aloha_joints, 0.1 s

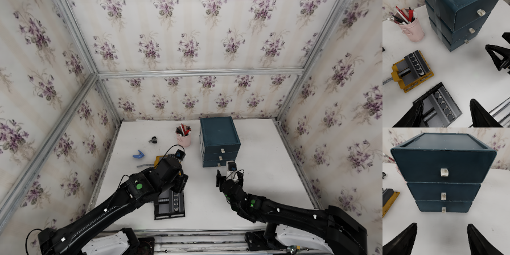R joints 54 65 24 8 48 25, 265 -138 151, 94 4 -34, 4 -100 0, 69. L joints -52 65 65 -49 -13 -15, 218 80 241, 58 -36 -73, -53 -85 0, 59. Camera -114 34 904, 66 -2 -75, -5 -100 -2
[-0.913, 1.137, 1.141, -0.853, -0.224, -0.265, 0.68, 0.947, 1.130, 0.420, 0.142, 0.844, 0.428, 0.78]

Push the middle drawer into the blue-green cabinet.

done
